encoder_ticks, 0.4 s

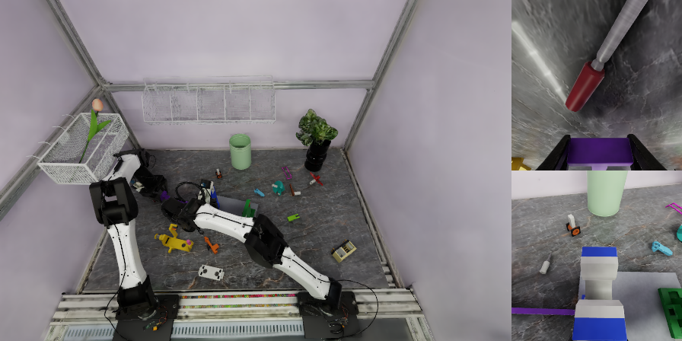R joints 64 144 132 -64 55 69, 354 110 114, 80 -24 -55, -26 -97 4, 14. L joints 11 137 117 -77 12 -62, 432 361 32, -9 -24 -97, 96 -27 -2, 50. Camera -117 -55 878, 63 -1 -77, -2 -100 0
2774,3688,3554,1324,2676,2836,14,2178,3608,3382,1166,2183,1346,50

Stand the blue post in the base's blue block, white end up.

2785,3688,3490,1436,2732,2824,0,2182,3604,3377,1170,2186,1342,39
